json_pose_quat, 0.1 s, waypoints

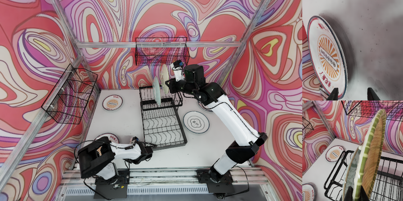R 379 -24 423, 71 55 -43, 50 -83 -23, 5. L 135 264 42, 39 63 -68, -25 -63 -73, 34. Camera -117 67 877, 63 0 -77, -1 -100 -1
{"right": {"position": [0.379, -0.024, 0.423], "rotation": [0.236, -0.830, -0.167, -0.477], "gripper": 0.005}, "left": {"position": [0.135, 0.264, 0.042], "rotation": [0.380, -0.894, 0.195, -0.133], "gripper": 0.034}}

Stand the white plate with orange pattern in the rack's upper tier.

{"right": {"position": [0.379, -0.023, 0.423], "rotation": [0.241, -0.829, -0.168, -0.475], "gripper": 0.000}, "left": {"position": [0.127, 0.286, 0.053], "rotation": [0.429, -0.871, 0.218, -0.102], "gripper": 0.035}}
